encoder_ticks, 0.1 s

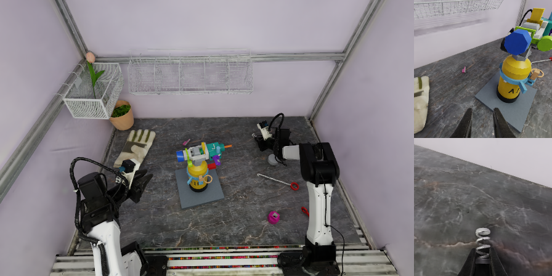R joints 1 137 82 22 -24 -16, 589 -224 18, 75 41 -51, 49 -87 1, 18. L joints 28 44 31 -22 59 32, 256 272 229, 76 -58 -29, -61 -79 -1, 22. Camera -110 67 878, 63 -2 -77, -2 -100 0
2063,3604,2980,2293,1773,1872,18,2372,2548,2402,1797,2723,2408,22

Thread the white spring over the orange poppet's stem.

2064,3551,2983,2245,1774,1870,0,2372,2548,2402,1797,2723,2408,22
